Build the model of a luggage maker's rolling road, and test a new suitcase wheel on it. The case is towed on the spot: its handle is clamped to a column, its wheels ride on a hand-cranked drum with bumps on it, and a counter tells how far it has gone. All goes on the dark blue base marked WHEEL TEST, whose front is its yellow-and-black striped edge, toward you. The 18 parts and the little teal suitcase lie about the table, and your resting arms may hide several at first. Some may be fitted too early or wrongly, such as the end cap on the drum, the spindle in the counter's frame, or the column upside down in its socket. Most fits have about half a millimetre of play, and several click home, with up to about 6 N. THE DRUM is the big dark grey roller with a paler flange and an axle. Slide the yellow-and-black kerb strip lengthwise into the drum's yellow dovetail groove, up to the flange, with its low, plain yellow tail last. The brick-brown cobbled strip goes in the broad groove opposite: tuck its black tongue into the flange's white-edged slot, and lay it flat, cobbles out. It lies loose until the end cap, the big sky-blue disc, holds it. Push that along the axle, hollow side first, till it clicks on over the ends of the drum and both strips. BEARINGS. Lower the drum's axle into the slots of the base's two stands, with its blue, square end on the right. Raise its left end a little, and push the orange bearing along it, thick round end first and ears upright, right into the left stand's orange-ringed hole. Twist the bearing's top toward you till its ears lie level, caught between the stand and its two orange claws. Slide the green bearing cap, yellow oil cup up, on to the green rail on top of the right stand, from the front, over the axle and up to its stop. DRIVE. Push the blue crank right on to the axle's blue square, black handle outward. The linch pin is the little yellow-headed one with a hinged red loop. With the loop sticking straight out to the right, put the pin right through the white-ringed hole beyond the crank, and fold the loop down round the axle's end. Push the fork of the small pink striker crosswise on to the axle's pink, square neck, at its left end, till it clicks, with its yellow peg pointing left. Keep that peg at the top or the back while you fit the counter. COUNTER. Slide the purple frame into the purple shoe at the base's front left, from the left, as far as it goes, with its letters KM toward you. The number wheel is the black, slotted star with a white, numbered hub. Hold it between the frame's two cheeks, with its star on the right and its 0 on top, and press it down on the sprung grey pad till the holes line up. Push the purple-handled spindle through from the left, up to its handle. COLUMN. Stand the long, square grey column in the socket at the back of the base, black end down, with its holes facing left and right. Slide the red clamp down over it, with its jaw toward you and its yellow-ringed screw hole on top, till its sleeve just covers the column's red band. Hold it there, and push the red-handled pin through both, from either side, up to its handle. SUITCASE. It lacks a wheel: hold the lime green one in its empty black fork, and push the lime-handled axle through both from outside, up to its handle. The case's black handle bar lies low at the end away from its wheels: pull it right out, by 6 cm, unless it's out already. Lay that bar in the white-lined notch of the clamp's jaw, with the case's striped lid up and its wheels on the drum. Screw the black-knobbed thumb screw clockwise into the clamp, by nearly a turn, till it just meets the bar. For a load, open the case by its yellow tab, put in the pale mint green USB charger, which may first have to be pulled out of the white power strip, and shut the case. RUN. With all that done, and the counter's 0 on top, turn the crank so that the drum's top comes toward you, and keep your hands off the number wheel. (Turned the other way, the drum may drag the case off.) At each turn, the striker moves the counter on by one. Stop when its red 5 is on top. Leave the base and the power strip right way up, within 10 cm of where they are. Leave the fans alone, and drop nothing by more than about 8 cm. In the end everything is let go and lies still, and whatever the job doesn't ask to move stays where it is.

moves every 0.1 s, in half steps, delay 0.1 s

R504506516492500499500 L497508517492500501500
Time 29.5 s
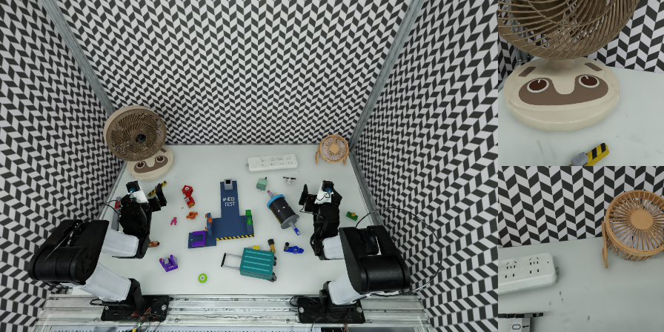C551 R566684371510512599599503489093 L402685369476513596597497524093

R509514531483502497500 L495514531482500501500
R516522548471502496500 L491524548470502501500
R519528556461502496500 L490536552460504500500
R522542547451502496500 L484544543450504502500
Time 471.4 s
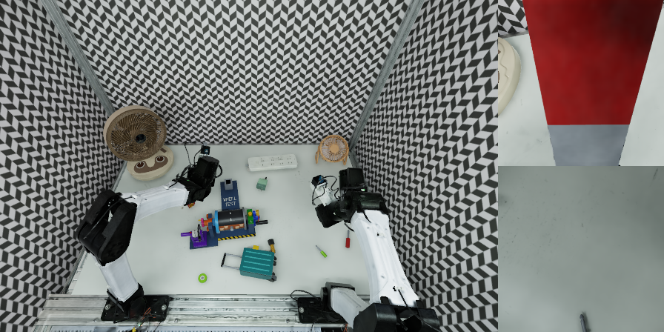C551 R560677338482591538590500543016 L453682392477549584595528510018

L591422526547498464490
L584422521545496463490
L576422519541496465490
L569426514539496466490
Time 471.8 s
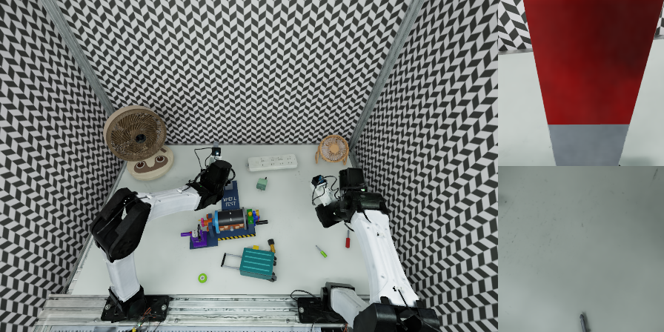C551 R560677338482591538590500543016 L465681393483540590598518511018

L554432512534496470490
L544444511530496473490
L538450510527496476490
L538454510527498476490
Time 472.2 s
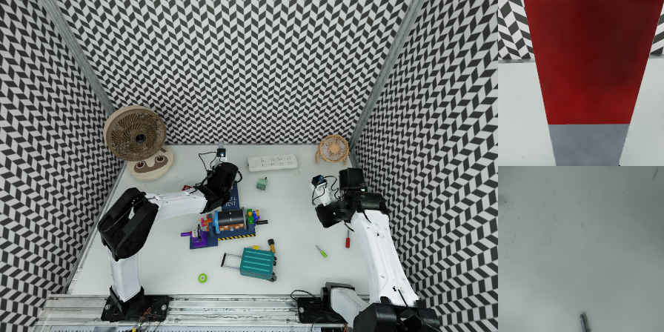C551 R560677338482591538590500543016 L472679393485534593599511512018

L540456508525498476490
L533454507523498478490
L530460508521500479490
L529464506519502479490
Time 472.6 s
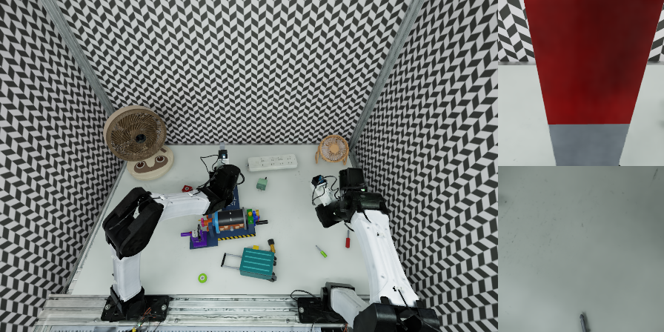C551 R560677338482591538590500543016 L473680393484531594599509513018

L529470506517502479490
L531476505517504481490
L531476503515504481490
L531474503515506481490
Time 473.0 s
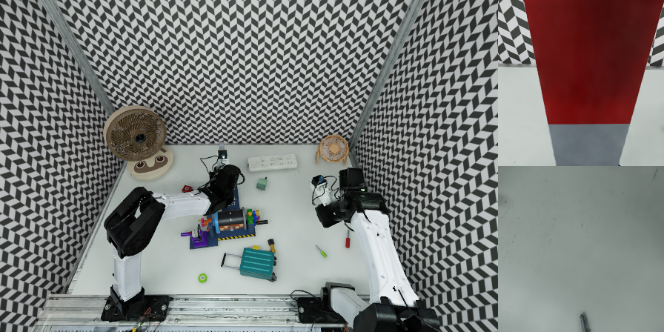C551 R560677338482591538590500543016 L473680394483529594598508516018

L531472501513506482490
L533472501513506482490
L533472501513506482490
L533472501513506482490
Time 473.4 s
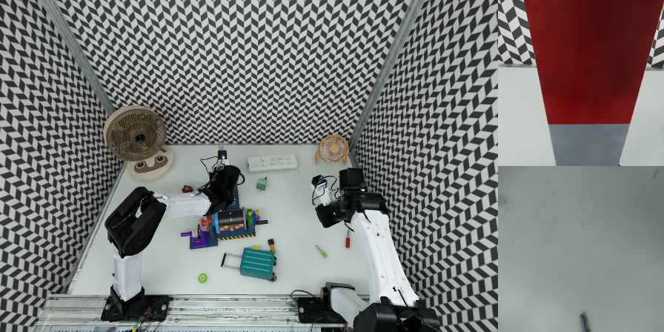C551 R560677338482591538590500543016 L472680394482529594598508516018

L531472503513506482490
L531472503511506482490
L531474503511508482490
L529476504510508484490
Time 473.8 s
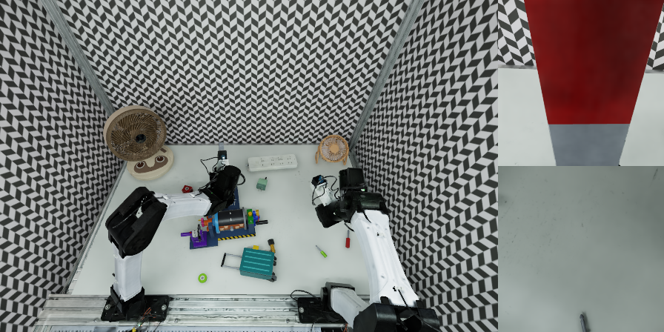C551 R560677338482591538590500543016 L472680394481528594598507517018

L529476504510508484490
L529478502508508485490
L529480502508508485490
L529480502508508485490
L520482501506506489490
L514486500505504493490
L510488498503504495490
L516486500505506491490
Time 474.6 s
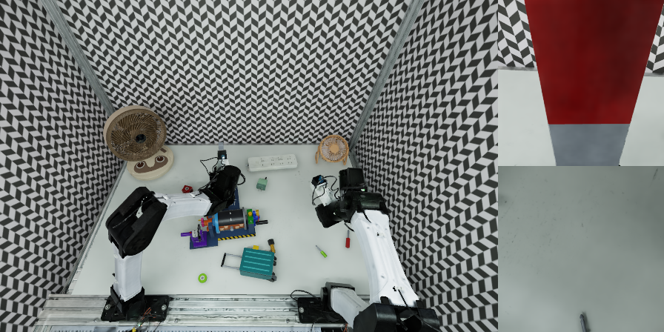C551 R560677338482591538590500543016 L473679394481527595598506518018

L520488499505506491490
L494494503502498500490
L473504510499490506490
L465512511498488510490
